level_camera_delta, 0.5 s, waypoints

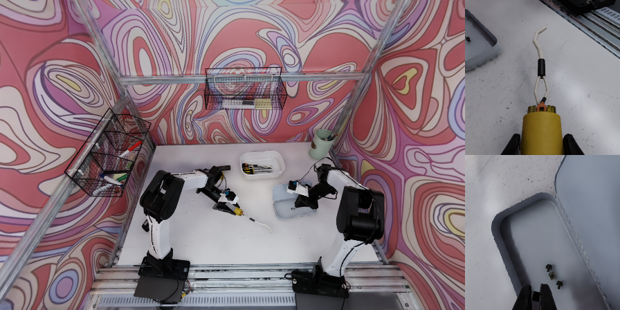R 280 828 412, -52 85 -2, 25 18 95, 6. L -10 821 384, 77 48 -42, -50 5 -86, 31. Camera 897, -2 75 66, 100 3 0

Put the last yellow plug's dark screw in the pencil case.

R512531508502500500497 L500500500500500500469
